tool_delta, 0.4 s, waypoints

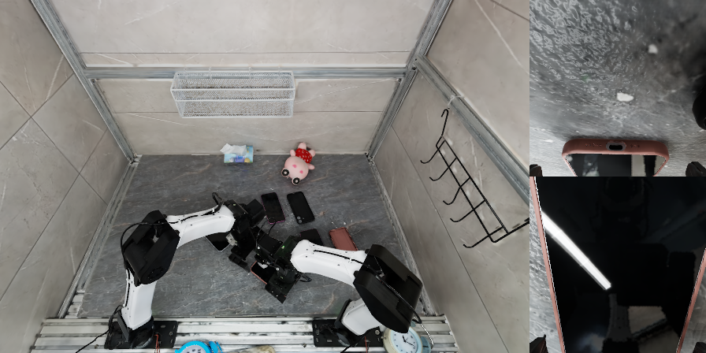R 71 861 255, 2 100 -1, 62 0 79, 86. L -31 855 336, 29 92 -25, 61 2 79, 90. Camera 888, 0 77 64, 100 0 0

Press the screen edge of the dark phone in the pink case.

R499499497500501500500 L497502502499500499501
